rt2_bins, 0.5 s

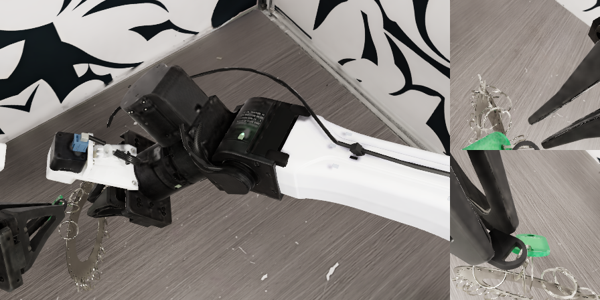R 409 -11 241, 38 71 -60, 88 -48 -1, 16. L 416 44 270, 24 -80 -55, -79 -48 37, 17. Camera 136 -4 753, 41 -30 -86, -59 -81 0

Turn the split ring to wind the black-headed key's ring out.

0 129 128 128 128 128 128 211 128 128 128 129 129 128 253
